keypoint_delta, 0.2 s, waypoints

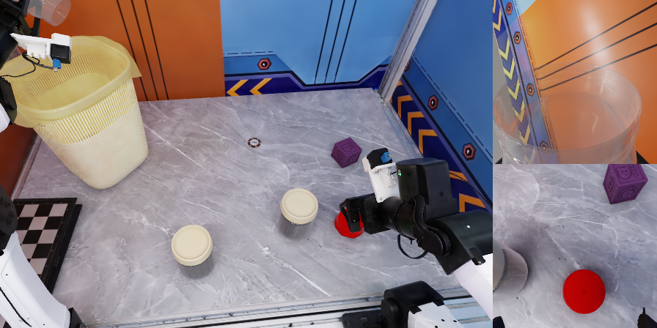R 252 561 349, -17 73 66, 97 0 25, 93. L -403 263 619, 40 -37 84, -36 78 52, 73. Camera 714, 1 78 63, 100 -1 0

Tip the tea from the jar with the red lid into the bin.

R455484506472507448459508505 L559483490530479475454526534
